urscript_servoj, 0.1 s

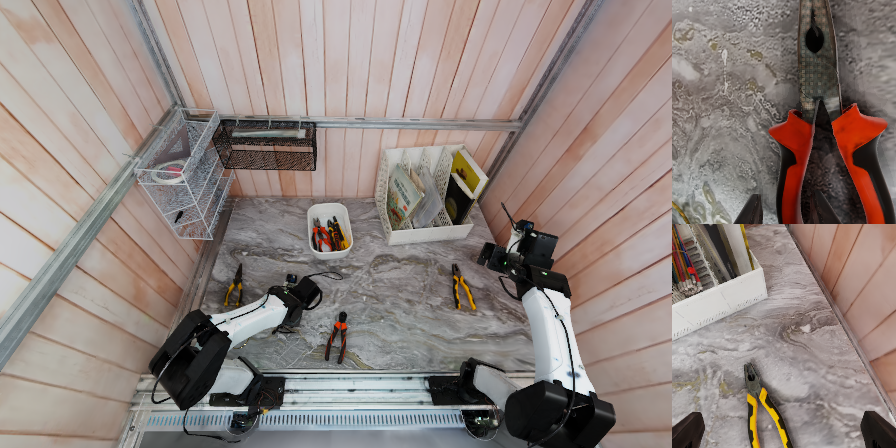R joints -19 62 58 -39 2 2, 303 -417 225, 68 -27 -68, -37 -93 0, 89. L joints -38 78 36 -42 -27 -30, 213 238 25, 34 31 -89, -4 -94 -35, 26. Camera -121 73 892, 63 -1 -78, -1 -100 1
servoj([-0.3368, 1.0800, 1.0207, -0.6732, 0.0380, 0.0272]) # right
rq_move(0) # right
servoj([-0.6554, 1.3683, 0.6272, -0.7296, -0.4706, -0.5194]) # left
rq_move(182) # left

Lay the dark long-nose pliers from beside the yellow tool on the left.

servoj([-0.6747, 1.3457, 0.6469, -0.7911, -0.4658, -0.5413]) # left
rq_move(178) # left
